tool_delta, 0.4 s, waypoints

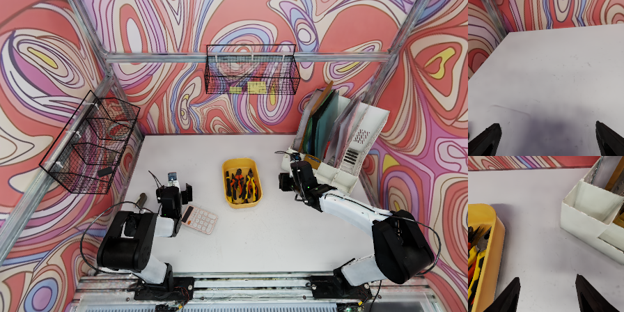R 217 766 507, -14 64 76, 99 9 10, 57. L -261 815 491, -21 39 89, 98 13 17, 91. Camera 885, -1 78 63, 100 1 0

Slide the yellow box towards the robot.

R488401540505448502471
